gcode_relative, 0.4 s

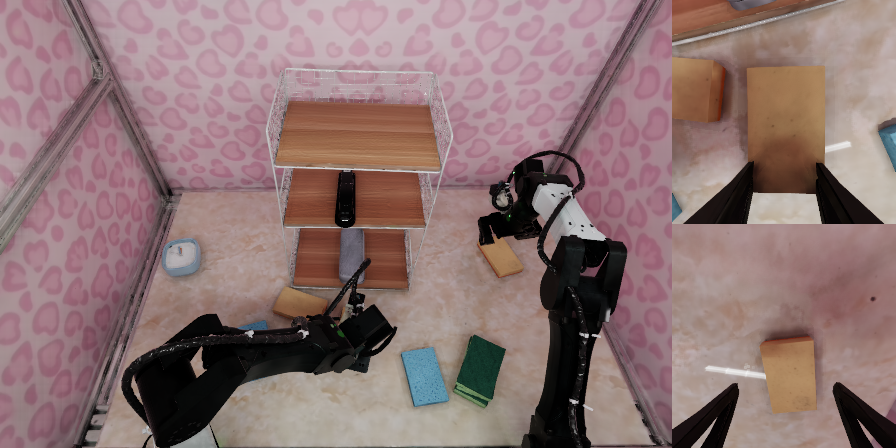R 513 -366 66, 20 4 -98, 17 -99 0, 93. L 232 34 38, 41 -10 -91, -25 -97 -1, 57. Camera -111 55 885, 64 0 -77, 0 -100 -1

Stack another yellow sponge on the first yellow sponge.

T1 G91 G1 X0.0 Y0.0 Z0.0 A0.0 B0.0 C0.0 S94.3
T2 G91 G1 X0.8 Y0.2 Z0.3 A-0.1 B-0.2 C0.1 S16.4
